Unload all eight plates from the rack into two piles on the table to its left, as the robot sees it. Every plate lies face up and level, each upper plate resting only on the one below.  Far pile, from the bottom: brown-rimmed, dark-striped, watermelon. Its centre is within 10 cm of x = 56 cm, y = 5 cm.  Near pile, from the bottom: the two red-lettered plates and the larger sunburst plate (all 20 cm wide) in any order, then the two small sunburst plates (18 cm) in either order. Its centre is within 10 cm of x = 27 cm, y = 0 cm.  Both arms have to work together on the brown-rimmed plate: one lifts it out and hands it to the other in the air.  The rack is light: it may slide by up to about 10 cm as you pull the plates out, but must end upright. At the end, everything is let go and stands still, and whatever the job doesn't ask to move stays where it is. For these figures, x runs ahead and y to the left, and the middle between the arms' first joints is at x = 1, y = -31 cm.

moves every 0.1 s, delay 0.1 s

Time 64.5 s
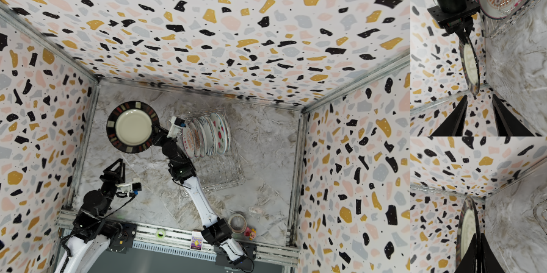C583 R444719288440528575540592498007 L417715251522543588490591459041

R499505500 L506511537507500499500
R499503500 L506511536506501500500
L505503528506501499500
L503498521506501499500
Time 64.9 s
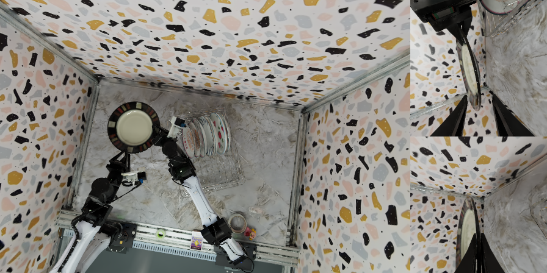C583 R444721288440529574541591498007 L419721261521542588490591459041

L501492513507501499500
L500490508506501499500
L499491505505501500500
L498494503504501500500
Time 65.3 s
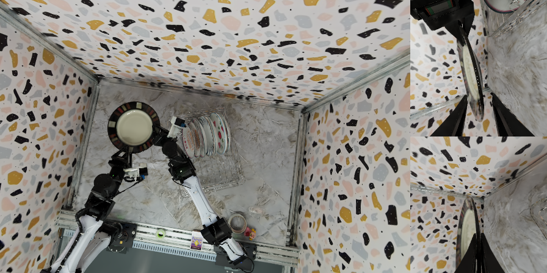C583 R444721288440529575541591497007 L419721264522539589491592462041

L498495503503501500460
L498496503503501501460
L498497502502501501482
L499495502
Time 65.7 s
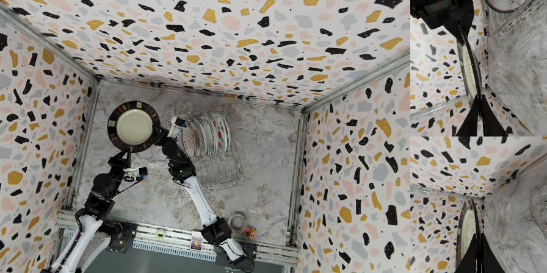C583 R444721288440528575540592497007 L419721265522539589491592462005

L499495502
L500495502
R499501499 L500495501
R499502499 L500496501
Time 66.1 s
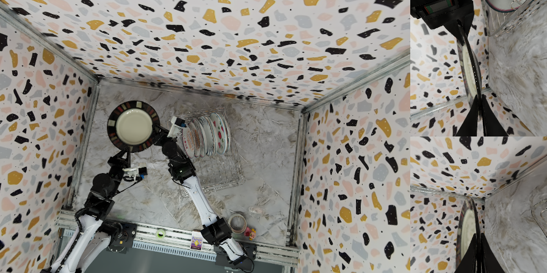C583 R444720289441527576539592498007 L419721265522539590490592463006

R499502499 L500497501
R499502499 L500496501
R499502498 L500496501
R499502498 L500496501
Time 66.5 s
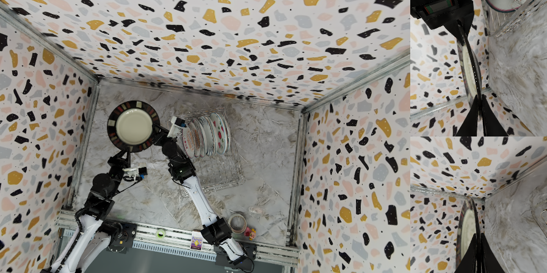C583 R444720289441527576540592498007 L419721265522538590490592463006

R499502498 L500496501
R499502499 L500496501
R499502498 L500497501
R499502499 L500496501
R499502498 L500496501
R499502499 L500497501
R499502499 L500497501
R499502499 L500497501
R499502498 L500497500
R499503498 L500498500
R499504498
R499503498
R499503498
R499503498
R499503498
R499503499
R499503499
R500503499
R500503499
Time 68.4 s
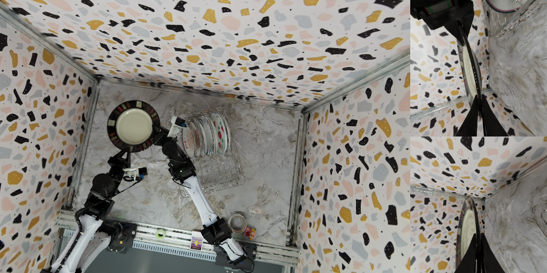C583 R444720289440527575540592498007 L419720265523538590490593464006

R500503499
R499503499
R500508499498499499530 L500494501502500499496
R501514499496499497530 L500489502504499498496
R508511499497502497522 L500489502504499498496
R518508503497507498500 L500488502504499497496
R532501500498509498500 L501488502504499496496
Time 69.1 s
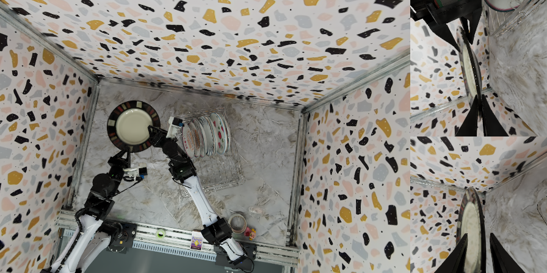C583 R441721285433529568540591500036 L419720265522538590488592464006

R545493497498510498500 L501488502504499496496
R562481493501512497500 L498492505503499496496
R573471492503514495500 L495495509503499496496
R581471485505515490500 L487506516502498496496
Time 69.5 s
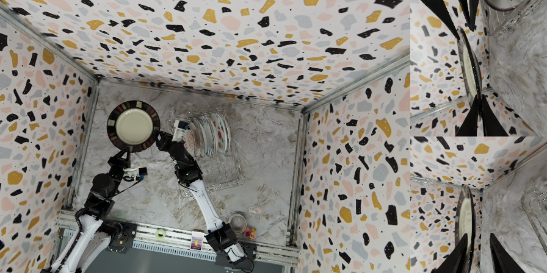C583 R450720280433533567542591498036 L419721265522538590488592464006

R582475480505516485500 L481515523502498496496
R585488472504517479500 L477527529502498497496
R586497468503518475500 L477533531502499497496
R589507465503519472500 L480535531503500497496
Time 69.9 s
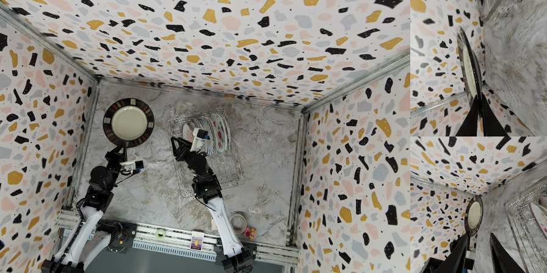C583 R472707270440533573551586503036 L410731271516542589490591459006

R591511464502521470500 L483533530505501496496
R593515463502522469500 L486531529507502496496
R593516462502522469500 L488531528508502496496
R593518460502522469500 L491527525508502496496
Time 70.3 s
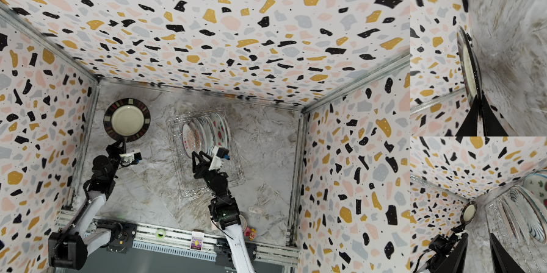C583 R494703256455540580570571504036 L401751279512548587491588452006

R593518458501522469500 L494524522508502496496
R592520457500521468500 L499512517509502496496
R592521455500521468500 L502503514510502496496
R591523454499521468500 L504492510509502496496
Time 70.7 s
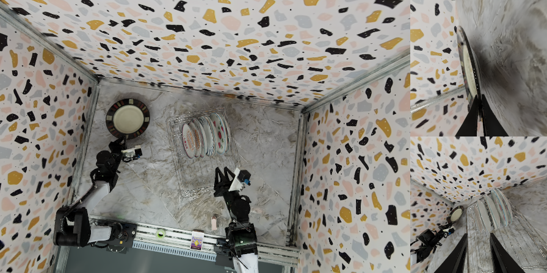C583 R518702241474541587586551501036 L397765283511550586492587451006

R590524453498521468500 L505485509509503496496
R589523452498520469500 L505484507508503496496
R588522452497519469500 L505486505506503496496
R581522455496518472500 L504489504505502497496
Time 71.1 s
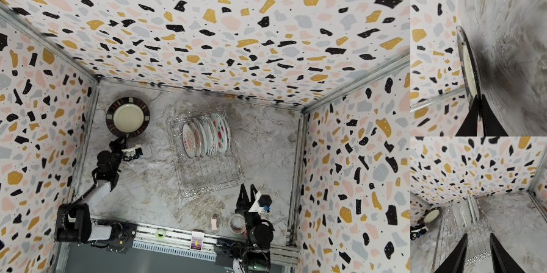C583 R543702225499539592596526490036 L398764284511546588492589455006

R571520459495515474500 L504491503504502497496
R554521470494511481500 L503492503504502497496
R541521479494509486500 L503493502503501497496
R525521490494507493500 L502496501
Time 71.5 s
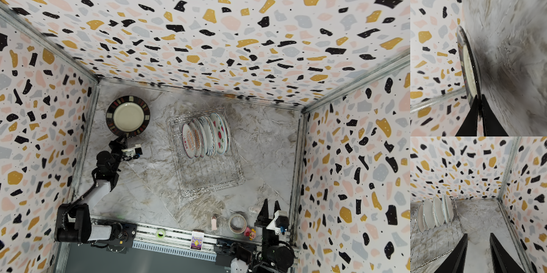C583 R563702213518533592598502480036 L398762285514543589493590457006

R517521495494507497500
R515519497495508499500
R516518497495509500500
R517519497495510501500
